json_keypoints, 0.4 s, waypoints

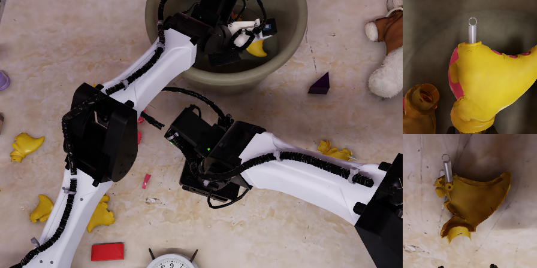R 222 34 55, 6 25 -97, -23 -94 -25, 36. L 559 -29 41, 49 -33 -80, -87 -20 -45, 25. Camera -7 -1 850, 39 4 -92, 2 -100 -4
{"right": {"points": [215.2, 4.1, 171.3, 228.3, 60.1, 62.3, 215.3, 7.5, 48.1]}, "left": {"points": [499.6, 10.9, 137.3, 539.6, -33.5, 30.9, 578.5, -24.7, 51.2]}}

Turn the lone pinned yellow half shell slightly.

{"right": {"points": [219.4, 16.9, 146.4, 233.4, 74.3, 38.1, 219.8, 21.1, 23.1]}, "left": {"points": [484.2, 19.6, 187.1, 511.5, -20.7, 74.2, 560.4, -11.4, 95.6]}}
